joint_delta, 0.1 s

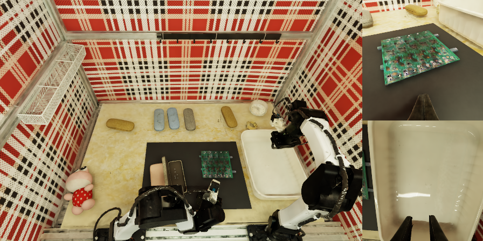R joints -12 92 86 -74 -2 -17, 314 -361 174, 16 2 -99, 9 -100 0, 20. L joints -83 121 42 48 -55 -24, 185 -85 27, 86 -40 -32, -43 -90 -2, 1. Camera -128 80 895, 64 -3 -77, -2 -100 1

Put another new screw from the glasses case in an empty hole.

R500500500500500500501 L500500500498500499499
